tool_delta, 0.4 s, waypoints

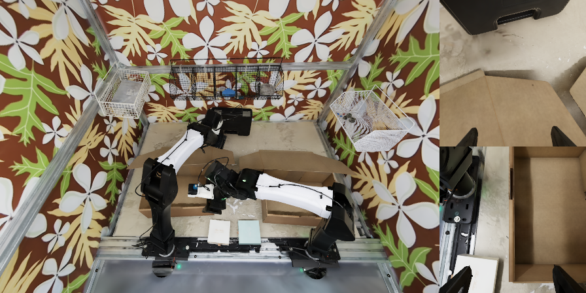R -81 687 246, -62 79 0, -3 -2 100, 78. L -42 713 557, 19 86 47, 94 -2 -35, 69. Camera 878, -3 80 59, 100 4 0

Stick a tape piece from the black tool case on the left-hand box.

R438461465501469503517 L525489495515512527501
